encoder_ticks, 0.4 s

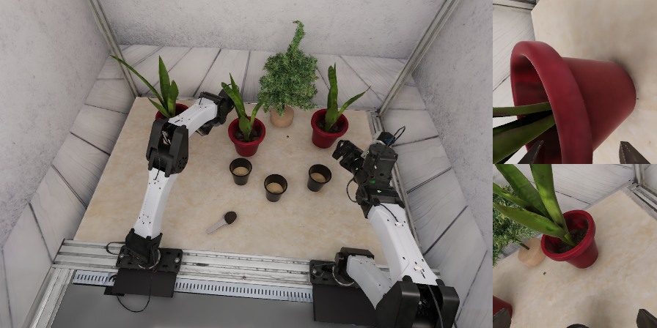R joints -1 53 35 -8 0 30, 328 -312 225, 90 -3 -43, -24 -86 -45, 95. L joints -20 140 121 -66 -53 -1, 504 261 110, 33 72 -61, -13 -60 -79, 54. Camera -174 -5 881, 55 3 -84, 7 -100 1
2033,2648,2449,1957,2049,2386,95,1815,3642,3424,1296,1450,2038,54

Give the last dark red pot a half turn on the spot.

2033,2648,2449,1957,2049,2386,95,1817,3498,3180,1617,1490,2268,54
